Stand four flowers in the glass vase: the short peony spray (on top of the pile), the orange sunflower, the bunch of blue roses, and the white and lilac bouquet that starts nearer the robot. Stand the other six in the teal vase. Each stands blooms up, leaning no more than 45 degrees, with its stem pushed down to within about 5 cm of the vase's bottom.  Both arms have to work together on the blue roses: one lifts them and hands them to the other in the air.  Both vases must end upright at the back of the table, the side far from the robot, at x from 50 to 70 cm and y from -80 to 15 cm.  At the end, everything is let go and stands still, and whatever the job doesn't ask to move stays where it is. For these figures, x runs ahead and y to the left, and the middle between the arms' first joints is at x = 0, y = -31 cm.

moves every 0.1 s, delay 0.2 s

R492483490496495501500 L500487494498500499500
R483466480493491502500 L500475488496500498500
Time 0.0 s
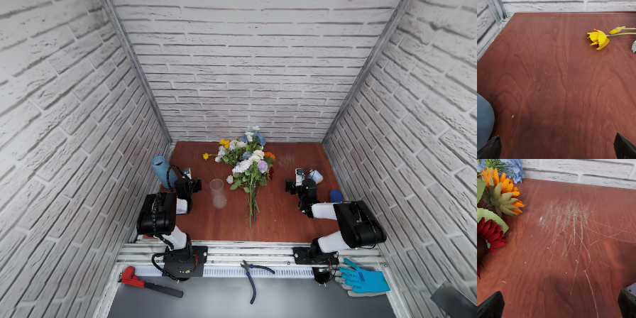C552 R586708375497543590599491508091 L431714378486546588599507512091

R475447472491487503500 L500462484495499497500
R469443469488484503500 L500458483494499496500
R466461464481482501500 L499467481490499495500
R465478460476482500500 L499475477487500494500
R457490460477482498500 L499480477486500494500
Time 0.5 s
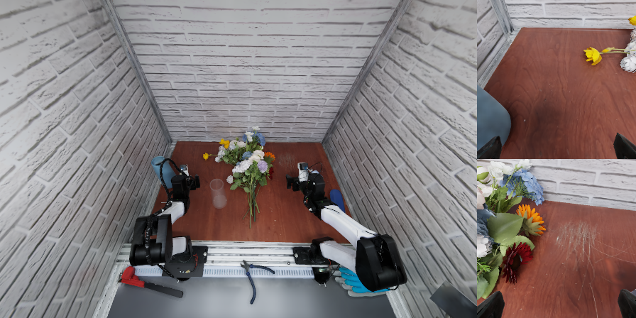C552 R579686370485542590598495519091 L431699375485545588599506513091

R450491461480481497500 L499480478486500494500
R443493466485482496500 L495479481487498494500
R442493472488484496500 L491476483488497494500
R442495478491486496500 L485474487488495494500
R444493483493488496500 L481472489489494495500
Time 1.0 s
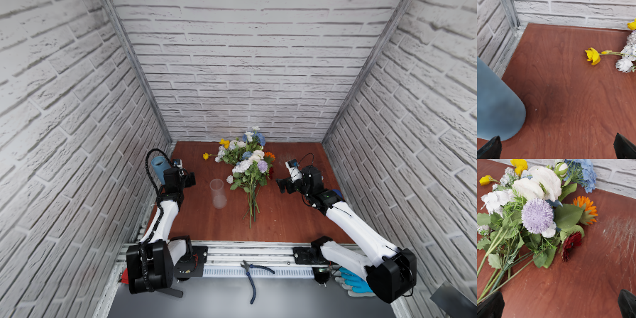C552 R558677358464558573589499545091 L428687369485555582599503516091

R443488485495488496500 L478473493489493495500
R439484486496488497500 L475477494488493495500
R439484486497488497500 L474479495488492495500
R440485486497488497500 L473477495489492495500
R440486486496487496500 L477478495490493495500
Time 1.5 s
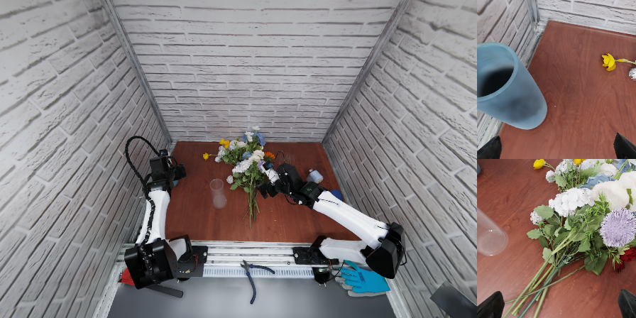C552 R531674350451567557576499566091 L418674368479564574596501526091

R438485485496486496500 L478480495491493496500
R438486484496486497500 L481485496491494496500
R440488482496485497500 L482489496492494496500
R446496484496487496500 L483495498493495496500
R450502487496487496500 L485499499494495497500
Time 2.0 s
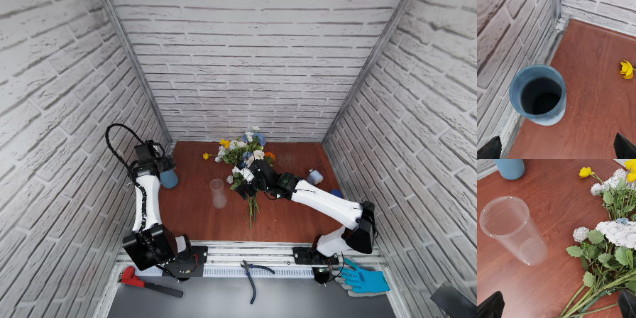C552 R505669346444570544561500579091 L407665370474571565593501536091

R462514492497491497500 L490508501496497498500
R472522496498493497500 L494514504497498499500
R485517497499496498500 L496511502
R489506498 L497508501
R492498498501498502500 L498503501
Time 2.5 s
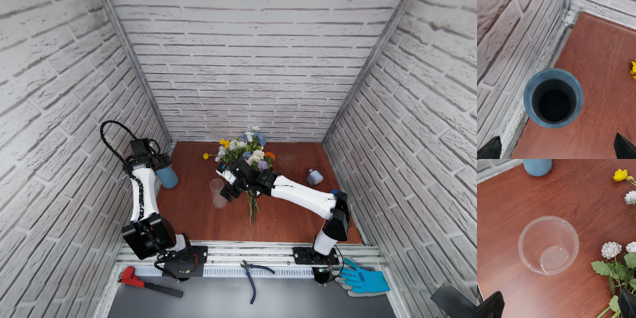C552 R489673343443575534552501586091 L402667371473576560592501540091

R493496497501498502500 L498500500
R493497497501498502500 L498501500
R494497497
R495497497
R497499499
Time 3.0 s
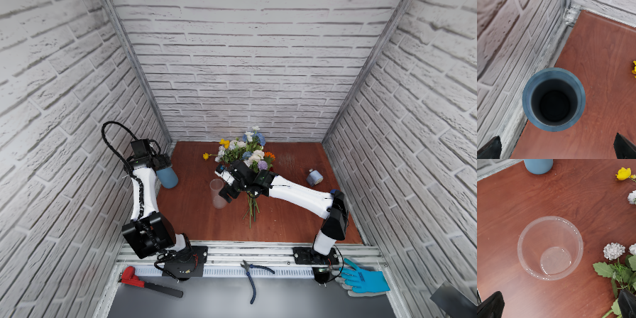C552 R488674343443575533551501586091 L402668371473576560592501540091

R498499500
hold
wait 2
R488510506 L495510509
R477520511 L491520518
R468528515 L487530526
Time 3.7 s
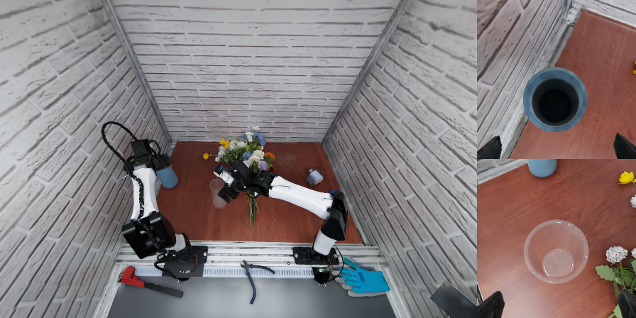C552 R486674343441574533550501587091 L402668371473576559591501541091

R466530516 L485533531
R473519513 L487522526
R480508511501501503500 L490512522504501501500
R488499508502501503500 L494502514504501501500
R492496506502501503500 L497498510504501501500
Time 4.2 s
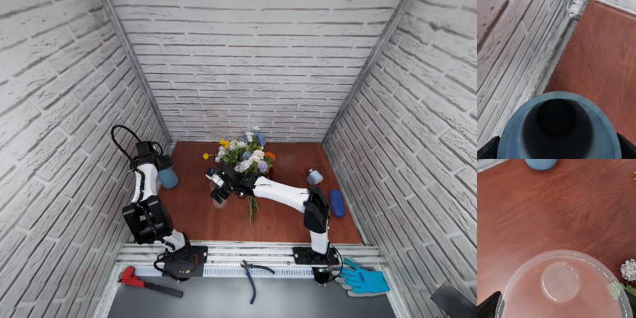C552 R476687348443576531549501587091 L397681379474578557591501541091

R495496504 L499498506
R497498503 L500499504
R498499502500501501460 L501500502501501500460
R499499502500501500460 L501501502500501500460
R499499502500501500460 L501501501500501500460
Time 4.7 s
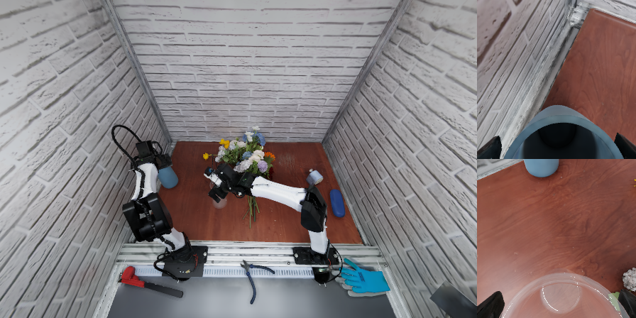C552 R474686349442574532549501587082 L396681382473576559591500541083

R500499501500501500460 L501501501500500500460
R500499501500501500460 L500501500500500500460
R501499500500500500460
hold
hold
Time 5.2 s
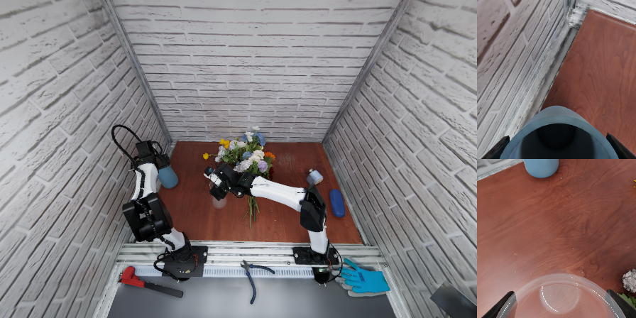C552 R473686349441574532549501587069 L396681382473576560591500541076

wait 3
R501478500 L500491500
R501458500 L500481501
R506442499 L500473500
R509429498502501504490 L501464500
R526433493503502506490 L501456500
R543441488503504505490 L500447502504500502490
R566449481503505505490 L500442508507501504490
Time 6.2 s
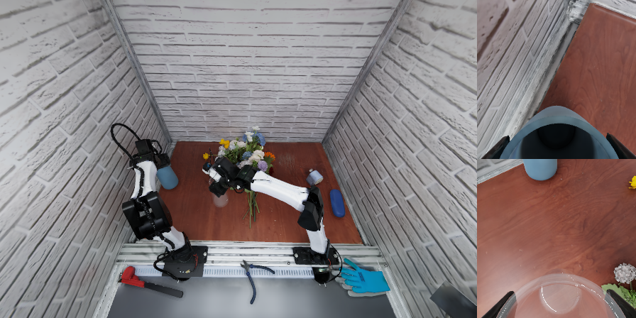C552 R475676348445578530549501587069 L396681382475579556591500541076

R580448477503506506490 L500438513509501505490
R585448478505508508490 L503442517510502505490
R585449481506508509490 L505447519510502505490
R581457487506510509490 L510453522509504504490
R580466492505511507490 L513455525510504504490
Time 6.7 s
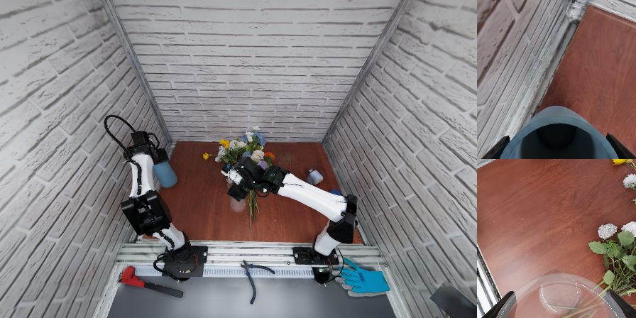C552 R501666338448580531553502585069 L396672383476581553591501541076

R575476507505515506490 L514457529510505504490
R571483520504518505490 L515458531511505504490
R568489536504522504490 L517458534512505504490
R566492546504524504490 L518459536513505504490
R565493552505525504490 L518459536513505504490
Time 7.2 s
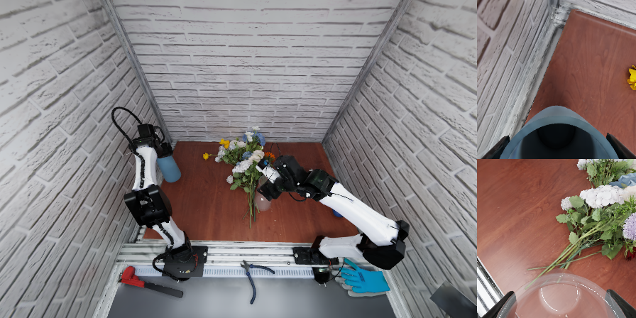C552 R533658338453578542569502573069 L402670391480582554594501534076

R564492553507525504490 L516458535513505504490
R562490554508524503490 L516457535513504504490
R559490556508524503490 L516456536513504503490
R553490561509522503490 L517456536513505503490
R548486564510520503490 L518457535513505503490
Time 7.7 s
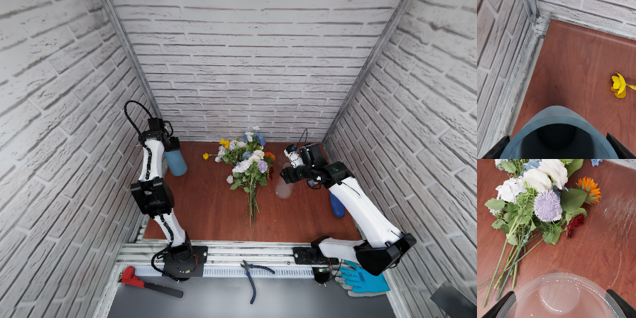C552 R563661357475580555592502540069 L410670402484581556596501527076

R540479570513516503490 L518458533513505503490
R535474575515513503490 L519458532513505503490
R530474579515510502490 L520458532513506502490
R527475580514508502490 L519457532513506502490
R524476580513506501490 L517459529512505502490
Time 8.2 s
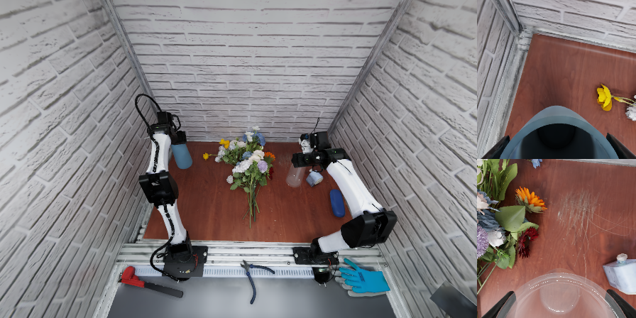C552 R582666379491582557599501514069 L417670414488581558598501520076

R524476579513506501490 L516461525512505502490
R525477575512506501490 L515465519510504502490
R526478570511506500490 L514468515509504502490
R524483558509506500490 L511470512509504502490
R522489549508505500490 L508472508508503501490
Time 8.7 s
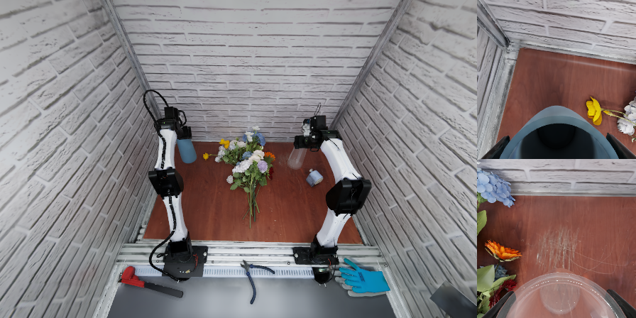C552 R592668410496579561600501504069 L422670424490580560599501515076

R516499531506504500490 L506475504508502501490
R512505519506503500490 L505476504508502501490
R508506509506503500490 L505480504509502501490
R506503508509502500490 L505474504512502502490
R506492509512502500490 L504466506516502502490
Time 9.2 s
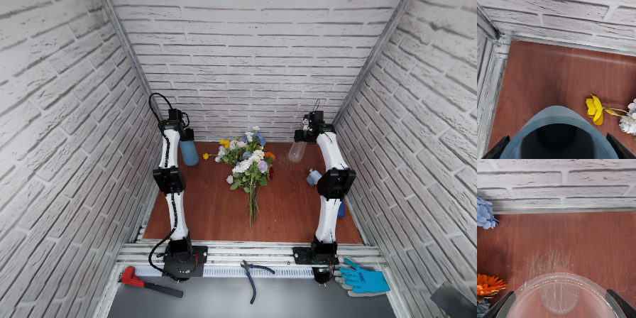C552 R597676424499580560600502500069 L424679426492584554599501514076

R506478511515502500490 L504471506515502502490
R506472510516502500490 L504477508513502502490
R506478508514501500490 L503482510512502501490
R506483506512501500490 L503488511511502501490
R506488505510501500490 L503493509509502501490
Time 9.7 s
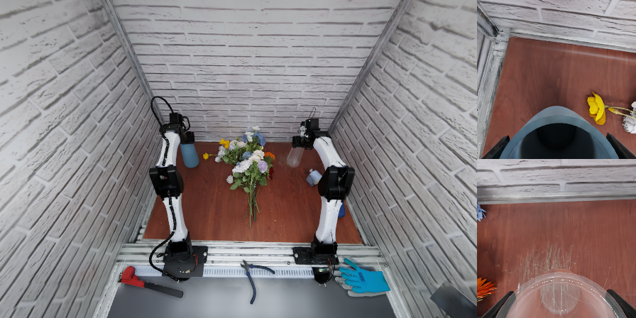C552 R597686425499580559600502500069 L424681425491582557599501513076

R506492504508501500490 L504497507507502501490
R506495502506502500490 L504500506505502501490
R506497501505502500490 L504502504503502500490
R506499499503501500490 L504504503
R506498497 L504504501
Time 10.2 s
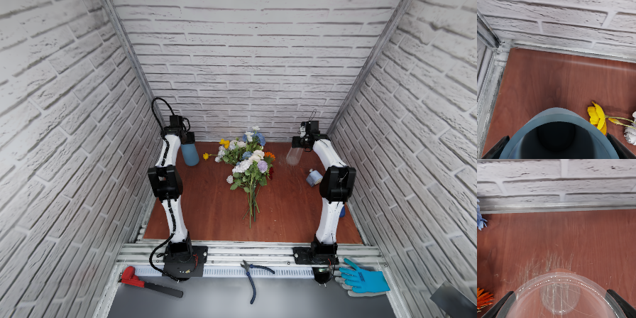C552 R598687427499576565600502500069 L424681427491577563599501513076

R505498496 L504504499
R506499495 L504504498
R506498495 L504504498
R506498495 L505504497
R506498495 L505504497
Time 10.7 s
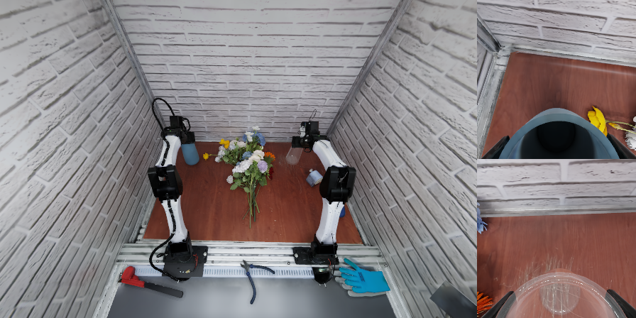C552 R598687428499574567600502500069 L424681428490575565599501513076

R505498496 L504504497
R505499496 L504504497
R502499497 L504503497
R501499498 L504503497
R500499499 L504503497
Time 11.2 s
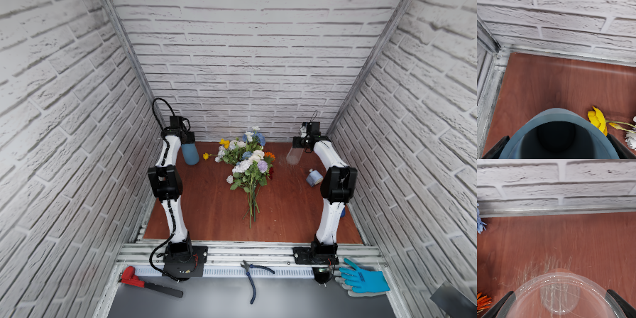C552 R599687427499574567600502499069 L424681428491575565599501513076

L503504497
L503503497
L503503497
L503503497
L503503497
L503503497
L503503498
L503502498
L503502498
L503502499
L502502499
L502502499
L503502499
L502502499
L502502499
L502502499
L502502499
R500499500501501500523 L502502499499500500515
R499499501501501500523 L502502499499500500515
R500499501501501500520 L502502499499500500514
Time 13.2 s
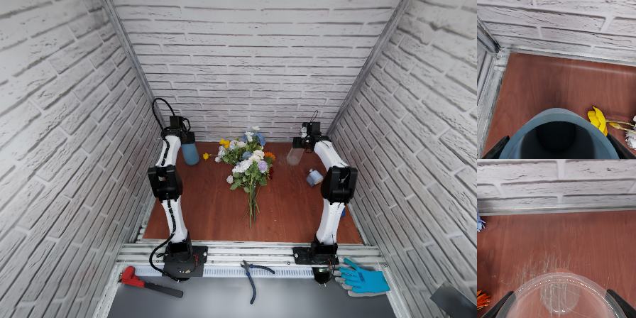C552 R599687426499575566600502499070 L424681428491575565599501512076

R499499502 L495493507505498502500
R499499502 L490489510507497502500
R499499502 L490489510507497502500
R500487490 L492475499507498502500
R500475478 L494462487507498502500
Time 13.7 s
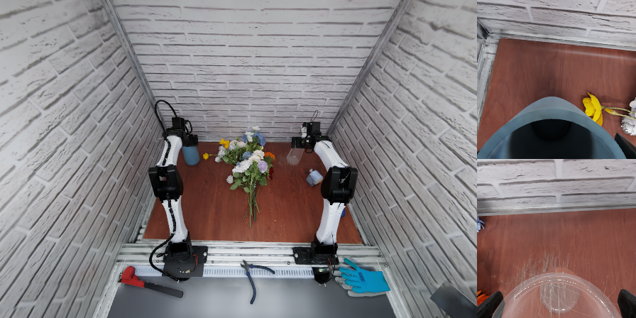C552 R599687426500575566600502498090 L427685425494580560600500510090

R497463465501499499500 L497450475507499502500
R494458458 L501438466507500501500
R484469451496497499500 L506433464511504500500
R475484447493495500500 L509439463513507499500
R463501445489493500500 L513457465514513497500
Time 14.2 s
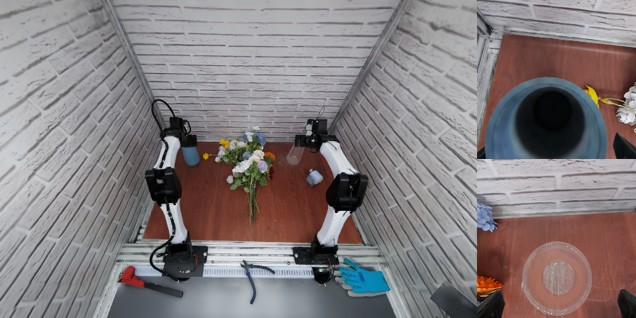C552 R599671416500571570600502498090 L427678418495579561600499510090

R456510445487492500500 L516466472517517496500
R454511444487492499500 L517470478520519495500
R453509443487493499500 L516467482523520495500
R454508441488493499500 L518462484525521495500
R454507441488494499500 L520458484527522495500
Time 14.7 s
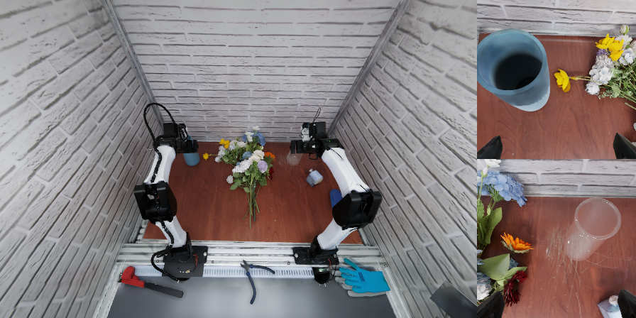C552 R584664396494575565600502507090 L436673403513574566599489493090

R453515443487496499495 L521458483527522494500
R450520446486499499495 L522460481527523494500
R446532450485503500483 L523461479527523494500
R443539454485508501486 L523462478527523494500
R444542458486511502480 L523462477527523495500
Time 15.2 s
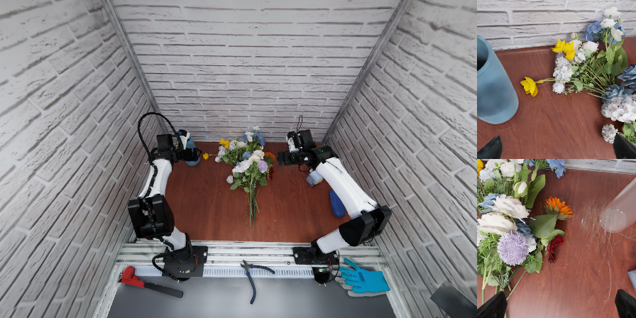C552 R561662374486581558598504518083 L444669393540558571592479466090

R446542462487514502487 L522463477527522495500
R446546466486515502479 L522464475527522495500
R444551467486515501486 L523466473527522494500
R453552473487514500485 L523465472527523494500
R461550480490512500492 L523466471527523494500
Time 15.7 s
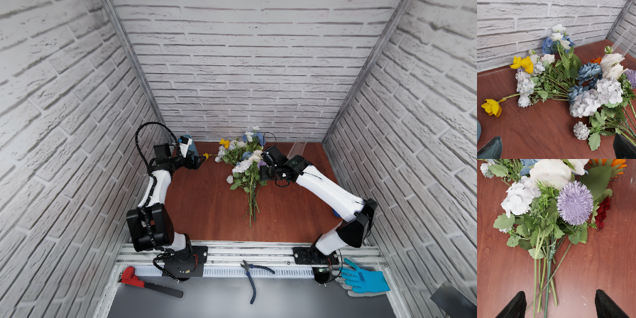C552 R535672357483586547599513511050 L454666384564537567576476440090

R478550494494510499500 L521466471527522495500
R487553504497508498500 L520468471527521495500
R495544506498505497500 L521468470526521494500
R496530505498503497500 L522469468526521493500
R497518504499501497500 L515471476522515496500
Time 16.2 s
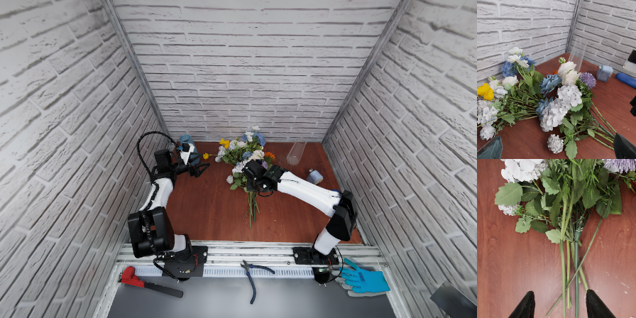C552 R522688351486590540599516500039 L463662374584515552554482418090

R499514503499501496500 L509472484518509499500
R501515502498500496500 L502474493515504502500
R501516501498500495500 L500480496511501502500
R501514501498500496500 L499485498508500502500
R502510500499500496500 L499486499507499502500
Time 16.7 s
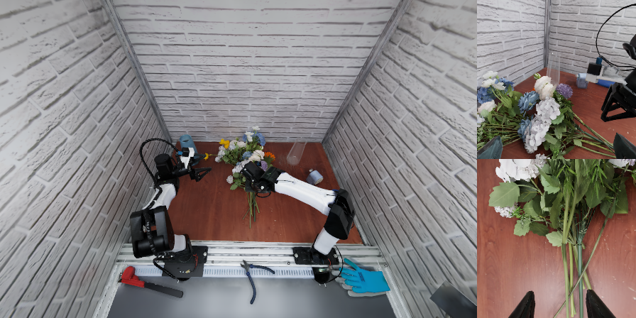C552 R521691352486590541599517498039 L468658367592502540540491409090

R502504500 L498487500506499502500
R502501499 L498489500505499501500
L498491501504499501500
R501501498 L499496501
R501501498 L499498501
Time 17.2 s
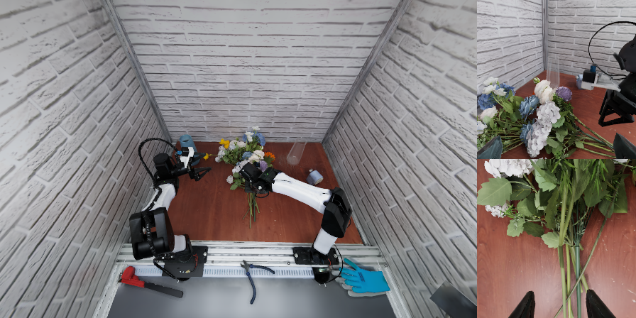C552 R521693353489591540599514497039 L468655367592501539539496408090

R501501498
R500501498
R500501498
hold
hold
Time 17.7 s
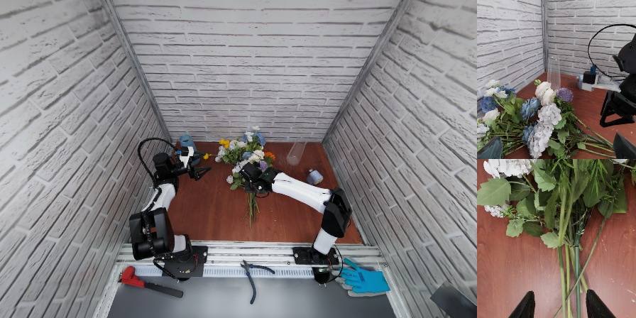C552 R522694352489591540599513497039 L468654367592501539539498408090

hold
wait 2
R499513506
R499526511
R497537517
R494540522
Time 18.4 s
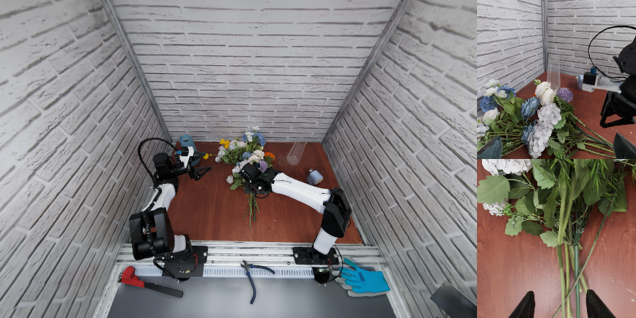C552 R522695352490591539599512498039 L468654367592501539539498408090

R493529522502500504500
R492518520502499505500
R491508515502499505500
R491504512502499505500
R493504508501499504500
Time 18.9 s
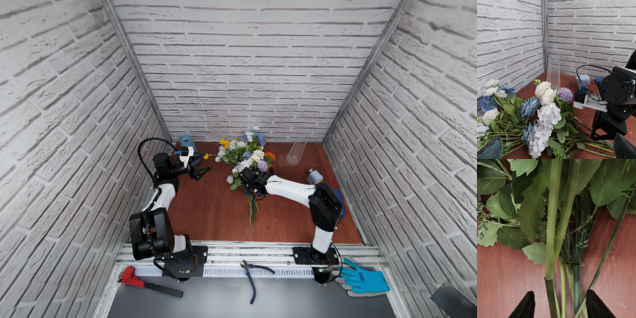C552 R522709357492592538600509497039 L468654367592501539539497408090

R495503507501499504500
R497502505500499503500
R498502504
R498501504
R498501504
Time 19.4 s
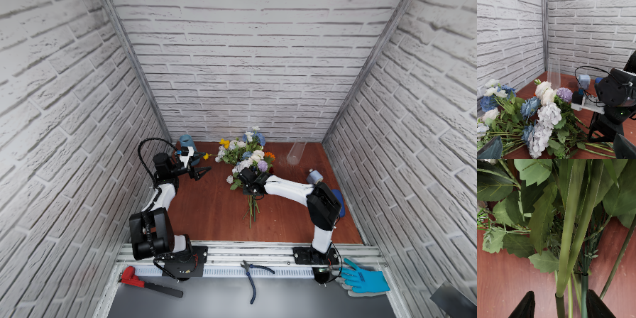C552 R520710358490591540599511498039 L468655367592501539539498408090

R498501504
R498501503
R498500502
hold
hold
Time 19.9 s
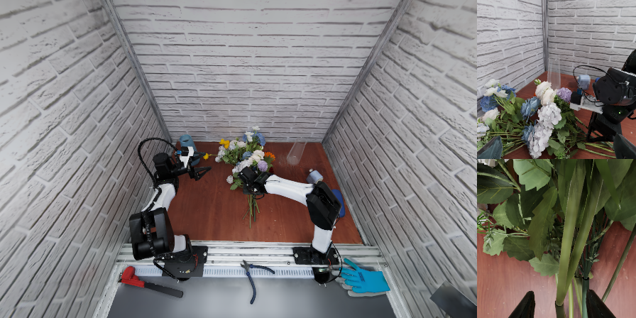C552 R520711359489591540599513498039 L468655367592501539539498408090

hold
hold
R500500500500500500462
R500500500500500500462
R500500500500500500484
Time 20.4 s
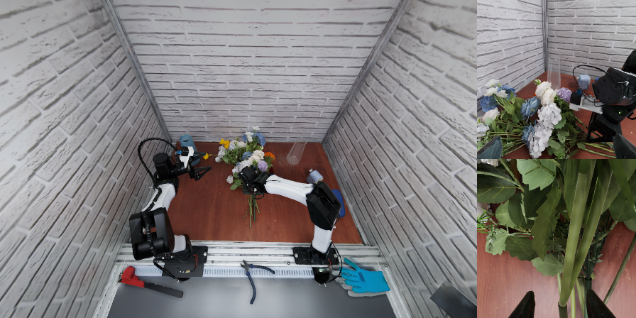C552 R520711359488591539599513499028 L468654367592501539539498408090

hold
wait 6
R503489499
R505478499502500500499
R508463498505500499499
R510449498510501500499
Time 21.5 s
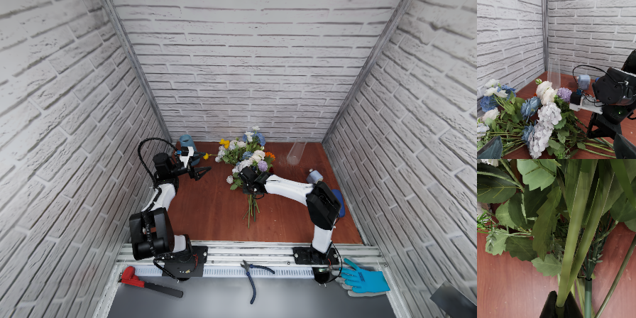C552 R520711359488591539599513499003 L468654367592501539539498408090

R513433498516501500499
R515423501522501500499
R515419499525500499499
R516419498527500498499
R513440500520500498499
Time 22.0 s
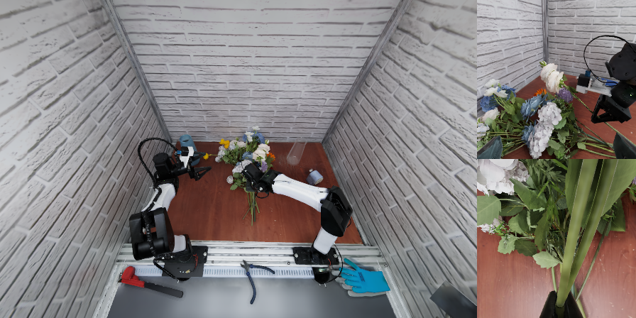C552 R524696358489586549599513499003 L468654367592501539539498408090

R510461502514501498499
R507479503508501498499
R504485502505501499499
R502485501505501500499
R501486501505501500499
